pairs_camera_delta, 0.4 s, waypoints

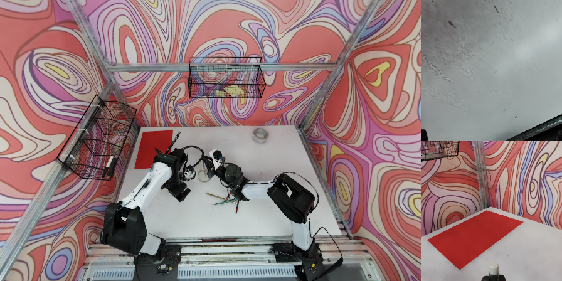R -33 88 854, -74 -54 40, 67 -52 53, 6. L -163 243 806, -4 68 74, 78 48 -40, 92. Camera 904, -1 -62 -78

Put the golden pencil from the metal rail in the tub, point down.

R: grip=+20 | L: position x=+0 y=+0 z=+0 rotation rx=+0.1 ry=+0.0 rz=+0.0 grip=-60
